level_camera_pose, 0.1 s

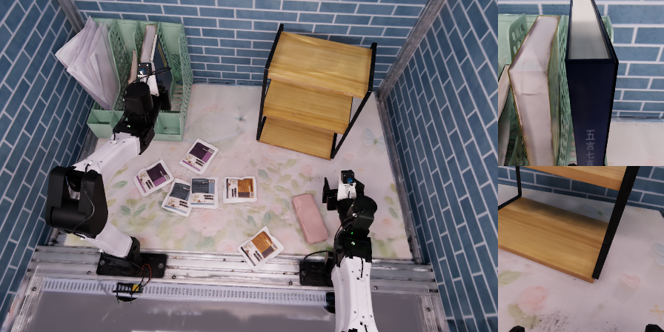R 298 827 411, -2 27 96, 99 -15 6, 70. L -265 701 675, 1 22 98, 100 -1 -1, 9. Camera 959, 2 87 48, 100 -3 0
R574707353498527596599485506070 L434675419501522598600499499009

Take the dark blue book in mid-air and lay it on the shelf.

R572702354489523597595474517064 L439675408511530595599489492000
